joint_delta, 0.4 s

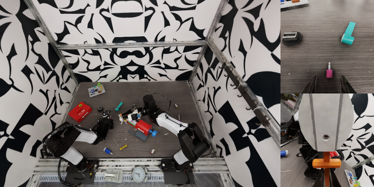R joints 33 86 52 18 -67 -55, 226 30 253, -19 98 -11, 73 22 65, 7. L joints -35 93 20 37 -29 -20, 321 178 26, 84 0 -54, 1 -100 0, 38. Camera -133 -87 921, 62 1 -78, 0 -100 -2

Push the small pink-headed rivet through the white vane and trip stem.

R500500500500500500493 L516561505569522513499
